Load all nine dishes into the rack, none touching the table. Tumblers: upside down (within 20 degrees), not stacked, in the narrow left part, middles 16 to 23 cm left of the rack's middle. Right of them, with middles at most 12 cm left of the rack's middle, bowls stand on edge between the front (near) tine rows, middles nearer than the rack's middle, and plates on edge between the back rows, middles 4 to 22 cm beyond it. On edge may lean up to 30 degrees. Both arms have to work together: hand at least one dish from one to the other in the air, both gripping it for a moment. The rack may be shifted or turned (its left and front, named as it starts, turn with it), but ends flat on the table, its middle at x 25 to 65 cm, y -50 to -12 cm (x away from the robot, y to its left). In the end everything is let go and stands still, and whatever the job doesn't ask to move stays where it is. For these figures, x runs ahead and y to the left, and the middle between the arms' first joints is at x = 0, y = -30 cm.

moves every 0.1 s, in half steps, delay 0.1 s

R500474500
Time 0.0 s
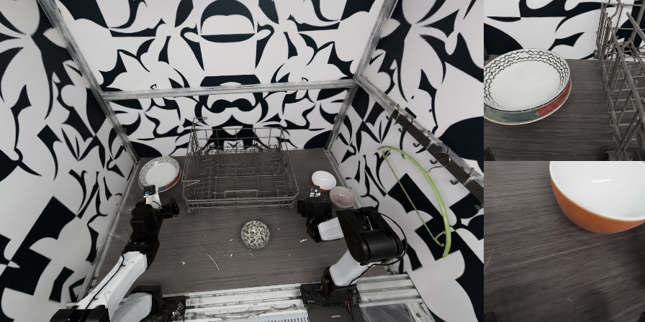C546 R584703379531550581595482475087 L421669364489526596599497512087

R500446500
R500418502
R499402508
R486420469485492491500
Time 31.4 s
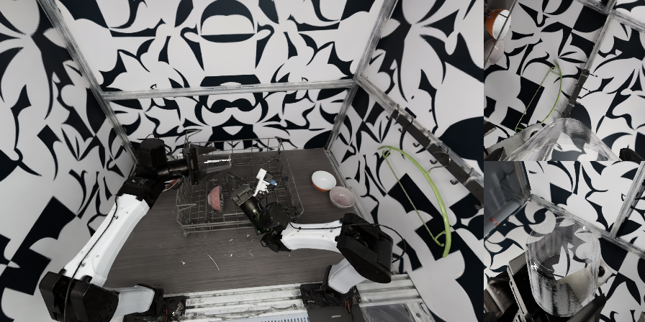C546 R488621353439454565499583556087 L480615362588518545496410544069

R504494500 L500506504
R504494498 L500506504
R504494500 L500504502
R506494500
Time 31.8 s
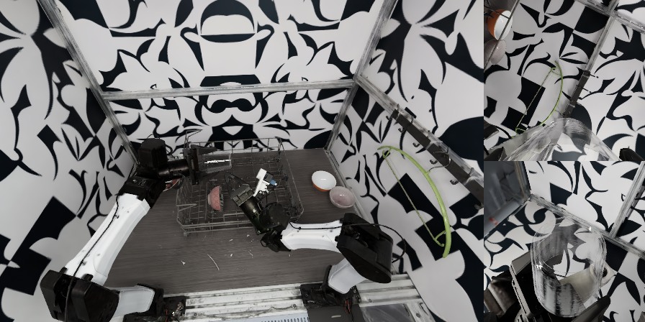C546 R488621353439454565499582557087 L480615363588519545496411545069

R506494500
R504494498
R499484512
R494474528
R487464539
R481458545
R471470544
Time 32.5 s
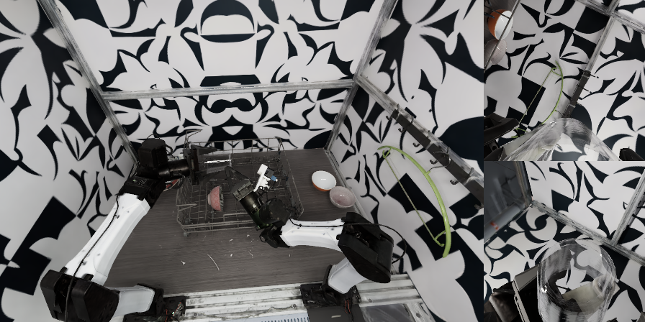C546 R489615357443452566498581558087 L480616363588519544496411545069

R465484544496494496500
R463488546496494494500
R463486544496494496500
R470492532496494496500
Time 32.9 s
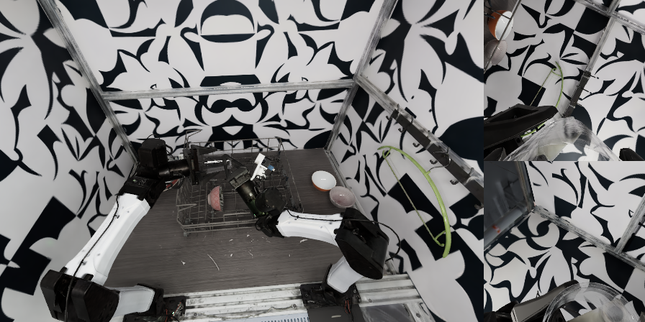C546 R486610364443452566499581558087 L480616363587519545496411545069

R477502518496494496500
R481510509496494496500
R486508507496494498500
R487506507498496500460
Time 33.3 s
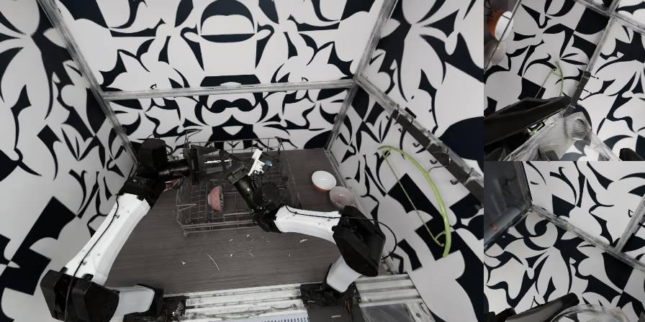C546 R485610366441453566499582557087 L480616363587519545496411545069

R487504507498496500460
R488498503500496502476
R494490498502496502487
R494490498502498502487
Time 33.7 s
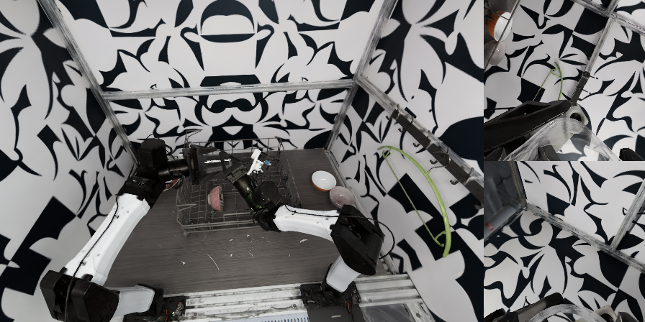C546 R484612367441455567500583556058 L480615363587519545496411544069

R496490496502498502487
R496490496
R498490494 L504502498
R498490494 L504502496
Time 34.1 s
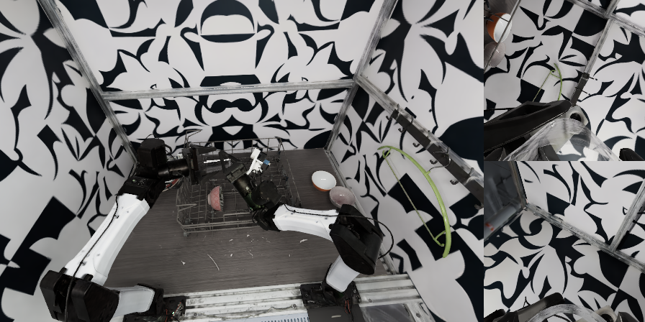C546 R484612368441455567500583556058 L479615363587518546495410544069

R498492494 L504502496
R498492494 L504502496
R498492494 L504502496
R498492494 L504502496
R500492494 L504502496
R500494494 L504502496
R500494496 L504504496
R500494496 L504504496
R498494496 L504504496
R500494496 L504504496
R500494496 L504504496
R500494496 L504504496
R498494496 L504504496
R500494496 L504504496
R500496496 L504504496
R500496496 L504504496
R500496496 L504504496
R500496496 L504504496500504502518
R500496496 L504504496500504502518
L502504498498502502514
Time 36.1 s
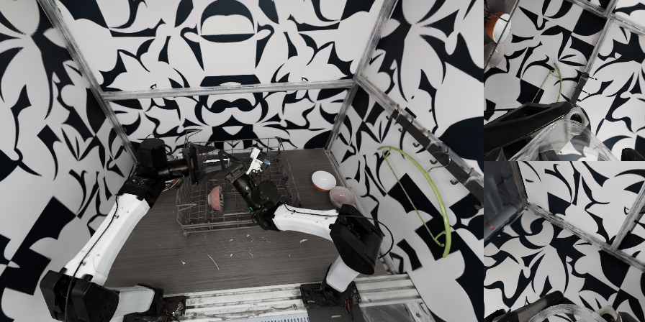C546 R482609365439453564496582557058 L481616362588519543498411545085

R513514517498506498490 L489496507
R517516521498508496490 L487496509
R515516517498508496490 L487496509
R513516517496508498490 L491496507
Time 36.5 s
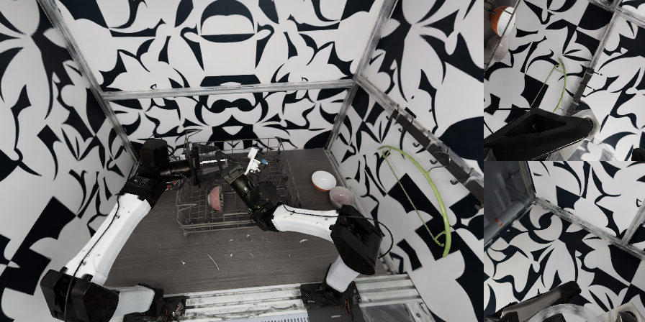C546 R481609364438452562495581558058 L482616362588520543498411545086

R513516515496508498490 L493496508
R511514515496508498490 L487484485
R509510511498506498490 L481472461
R506506506 L478458436
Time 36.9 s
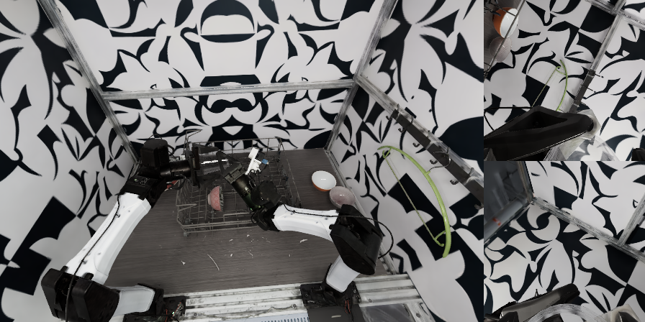C546 R482610365438453563497582557058 L481617362588521543498412548086

R506504506 L475448416508498499500
R504502502497500484490 L462448409506496500500
R500500498496496468490 L446458410504492504500
R484518501496490438490 L405482418499476514500
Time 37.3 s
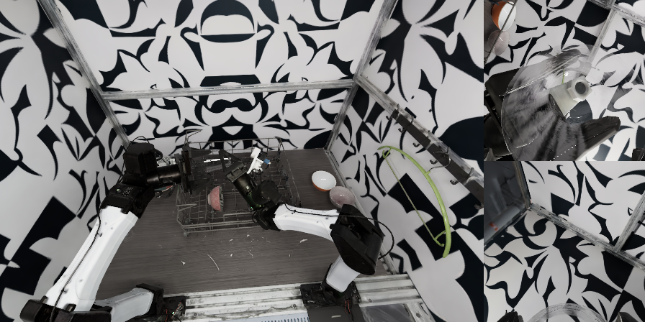C546 R485610368440456567502583556058 L475609349586520546497411545086

R466536504496484414490 L375496418500466524500
R438580530497484394490 L362526409507458541500
R421620549498482382490 L368556401510458555500
R409666570498480374490 L386600406511466571500
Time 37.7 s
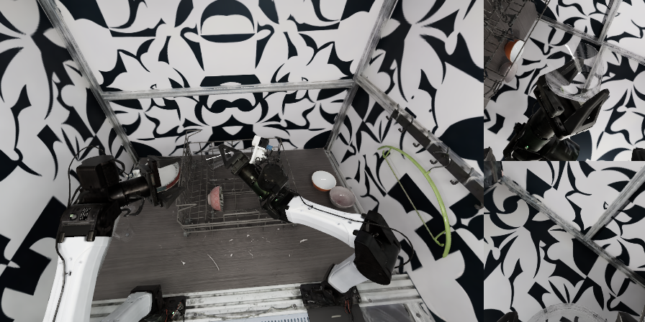C546 R484609373428478566532575559058 L452609338568530567500409541086

R402704586499478370490 L391630421512470585500
R396716593502470372490 L400658441506480597500
R396704589506462378490 L401666453503486604500
R388672581515452395490 L398662465497494608500
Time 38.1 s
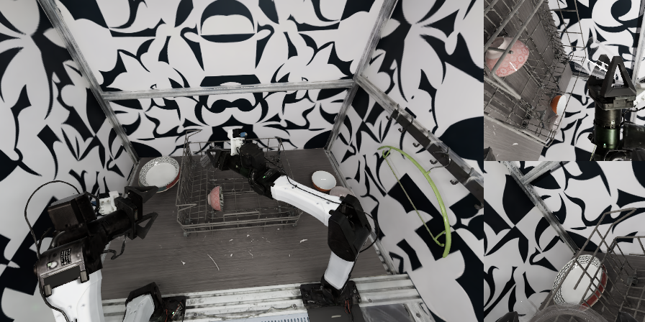C546 R470634393425522562565543563058 L436629327538548579529413539086

R381646572520444407490 L390656471493498612500
R391620545519442429490 L377644478485500611500
R405608518516446443490 L369636485477502611500
R445590484505458460490 L352618494471498608500
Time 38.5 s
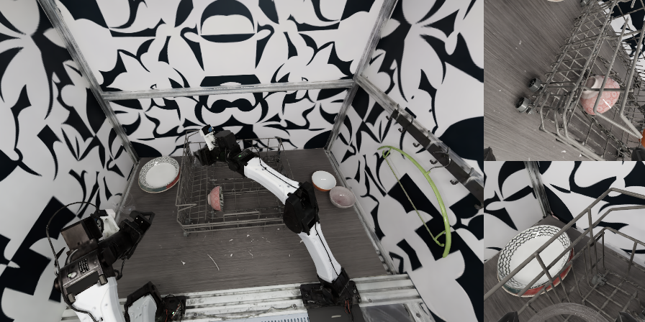C546 R452649408425540552560510579058 L420655322509568573564440548086

R470564470498470474490 L338606501469494606500
R487550461491480481490 L329586513469486600500
R484528467493484491490 L322574522472480594500
R482520473492486495490 L353556538483482571500
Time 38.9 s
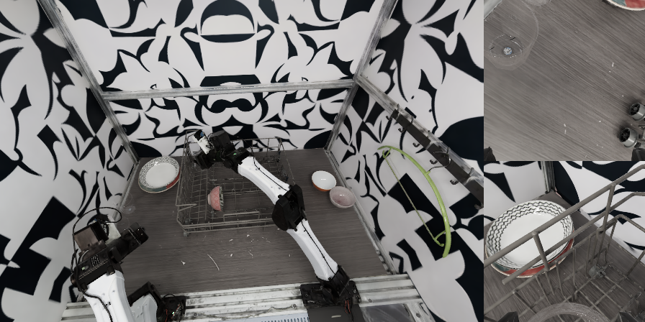C546 R451655408426548547554502584058 L400675321476578558579481558086

R482516475492488499490 L385542548497486552500
R483516481492492499490 L425508543508492535500
R487524483492494497490 L452486533512496527500
R489522487494496498490 L471476520513498521500
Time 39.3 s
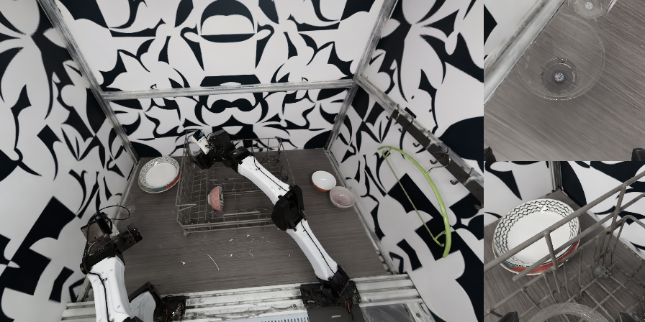C546 R450655406424548543551504586058 L388683326463578551579497562086

R493514491 L481480513511498517500
R496504498 L487486507507498513500
L490492505505496510500
R502502504 L494494504504498506500
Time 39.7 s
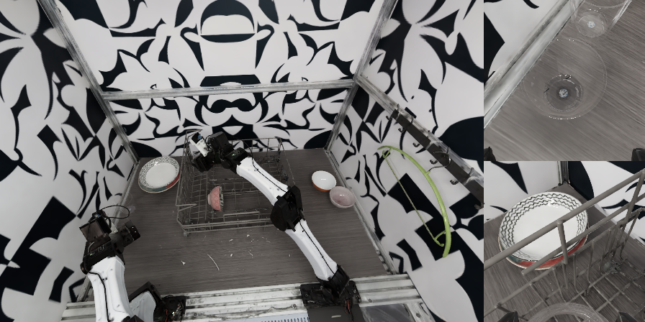C546 R449657405424550541549504587058 L386681328459574554578499562086

L496498502
hold
R502496504
R500492504
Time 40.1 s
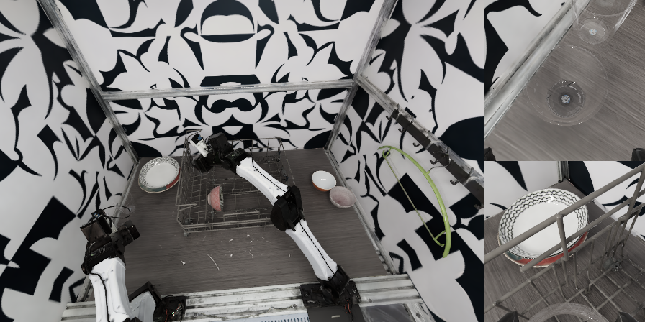C546 R449658405424551541550505587058 L385681328457572554578500562086

R502490504
R502492504
R502492502
R502494502
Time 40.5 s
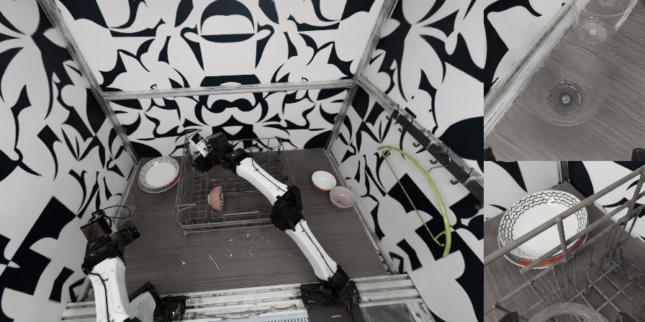C546 R449658405424550541549505587058 L385681328457572554578500562086

R502494502
R502496502
R490514501500502502490 L497528508
R478532501500502504490 L491554515
R468550500500500506490 L482576527
R460554497499500508490 L471574538
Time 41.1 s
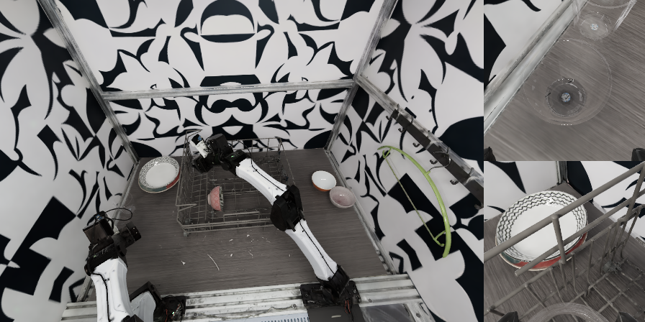C546 R448662405424550541550506586058 L385688328458574553578500562086

R456546495503500510490 L462548552506500504500
R456546499503500510490 L456522559511500509500
R468556500502500506490 L452496565515498511500
R478560503 L452492565513498511500
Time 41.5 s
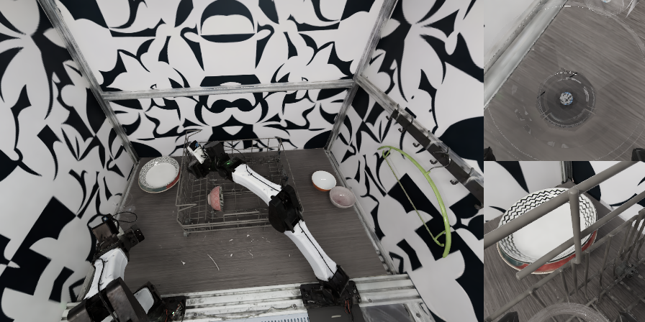C546 R442668405421546541549507587058 L381700333460577550578500562086

R490560503 L452490563511498509500
R492554503 L449484567513500509500
R492552501 L460476553513500509500
R494554500 L473476538512500507500
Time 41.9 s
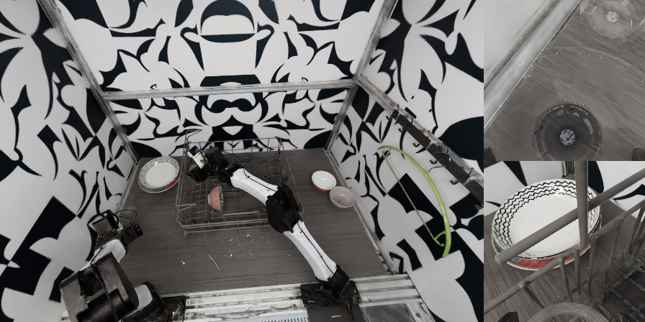C546 R441675405421546541550508586058 L376703340459576551578501562086

R494540500 L484476525510500505500
R494526500 L489480519508500505500
R494512502 L489482517506500502478
R494512500 L489482517506498502478
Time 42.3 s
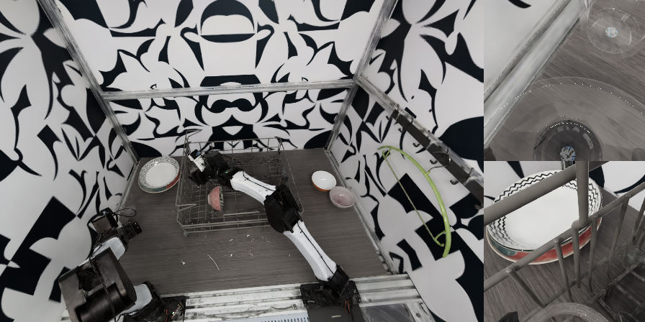C546 R441679405421545541550508586058 L375701341458574552578501562079

R496516498 L491486513504500502486
R496518498 L495488510504500502486
R496518498 L498492506504500500486
R496518496 L498494506
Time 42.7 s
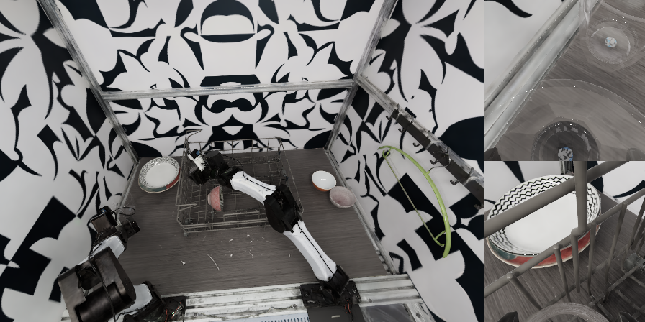C546 R441679405421544542550507586058 L374700342458573553578500562079

R498516496 L498494506
R498508496 L498494504
hold
hold
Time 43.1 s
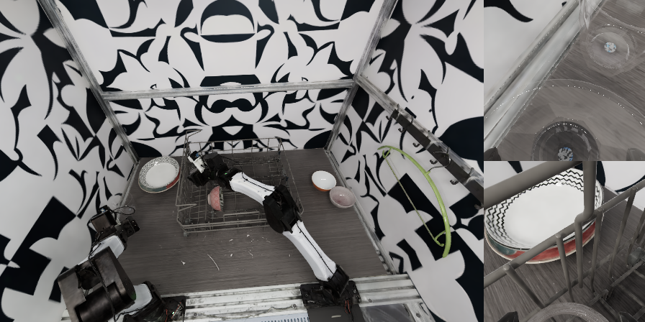C546 R441681404421546541550507586058 L373700343457573554578500563079

hold
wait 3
R500498500500500500514
R502498502500500500509
R502498500500500500506
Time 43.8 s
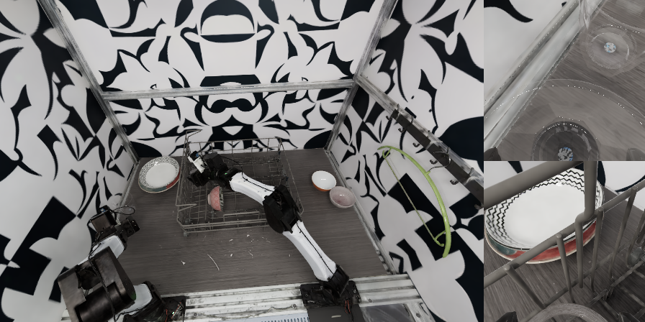C546 R441681404421546541550507586069 L373700343457573554578500563079

R502498500
hold
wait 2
L500474498
L502448496
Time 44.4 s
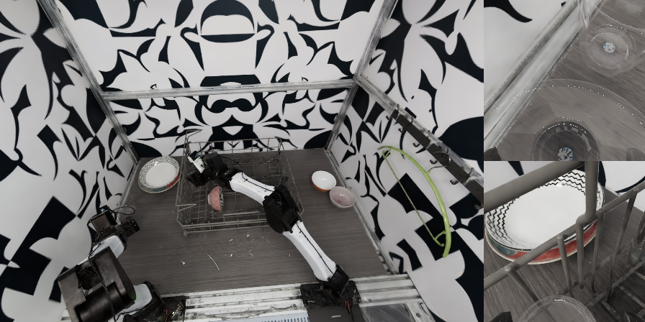C546 R441681404421545541550507586067 L373700343457573554578500563079

R516478493 L511404493
R531456486 L519376487502500498490
R548428475498500502500 L556370500509500483490
R554380472501500508500 L591382514516502467490
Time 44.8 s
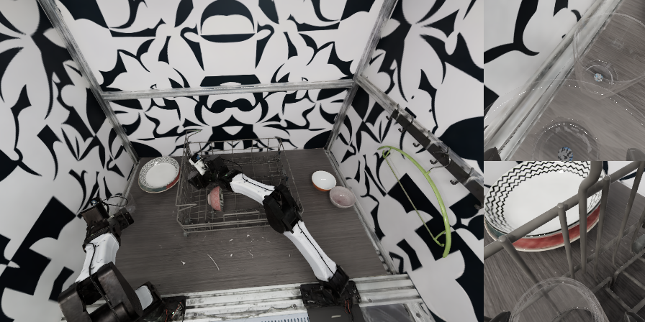C546 R444685401423551539550509586067 L373678345454566559578498563079

R575340459486504533500 L625400524521504449490
R592326444468508556500 L637408523524504439490
R596326418459516573510 L643410520525504431490
R582316405462524586510 L647404518525504429490
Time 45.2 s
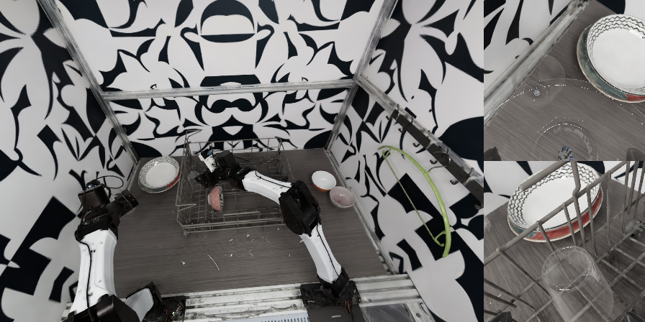C546 R461666391418542539554533577074 L395654353475562574577466554079

R561304392474534594513 L651404514523506425490
R546288387485542601508 L654402510523508421490
R551288389493544610507 L654406506518512417490
R569296398494544616500 L656406506516514415490
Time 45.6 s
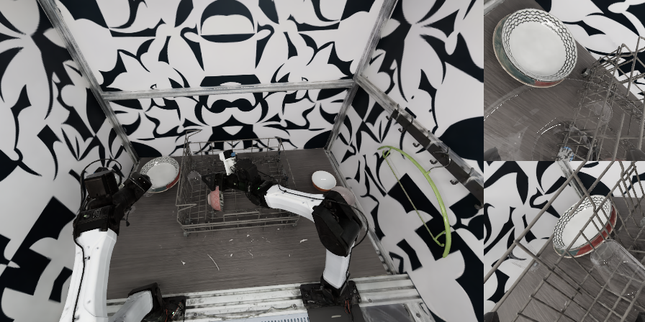C546 R468647373414517549549559564085 L417638357499555584565437542079

R598324412492534620500 L660412507508518414490
R614346417492522620500 L666420509500522412490
R607374427497508606500 L670434511490524411490
R595392434502498592500 L673444514484524413490
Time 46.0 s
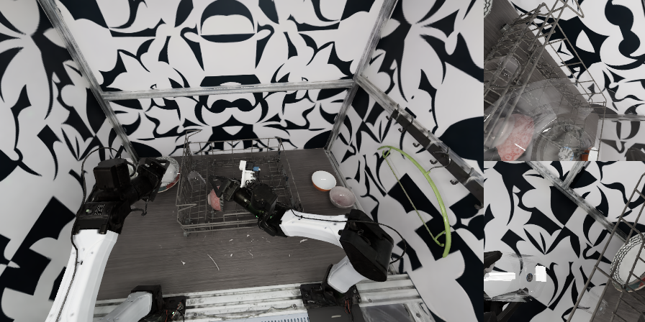C546 R481632358422481560522581555086 L443623359532544584539413531079

R565408458506498567500 L675454514477524416490
R542428475507498543500 L675458514475522420490
R523442483506498526500 L648466512476516434490
R515460487505500516500 L622472508479512447490
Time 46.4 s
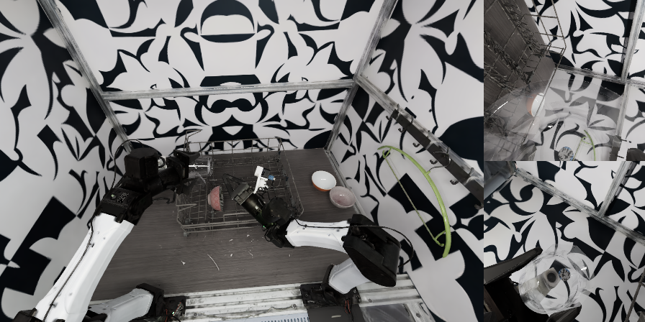C546 R487624355430462560502583555086 L472618360559538571510409540079

R511470489505500510500 L568474506488504465490
R509476491504500506500 L532474506495500478490
R507480492 L508476507501498488490
R504488496 L504480504505498492490
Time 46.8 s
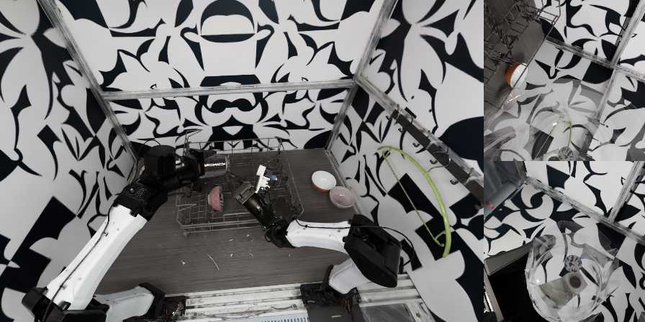C546 R489621353431458559498583556086 L480616360565534568499411546079

L504488504
R496504502 L504492502
R496504502 L504496502
R496504502
